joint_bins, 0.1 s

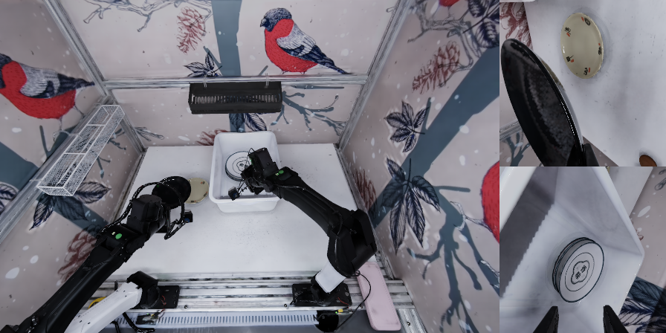R joints 34 92 78 -30 -4 -96, 370 -42 210, 54 46 -71, 53 47 70, 37. L joints -23 46 41 -38 -16 75, 253 249 189, 75 0 -66, -66 3 -75, 4. Camera -121 -63 877, 64 1 -77, -1 -100 -2

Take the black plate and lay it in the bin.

130 122 126 124 123 123 105 128 128 133 124 140 138 0
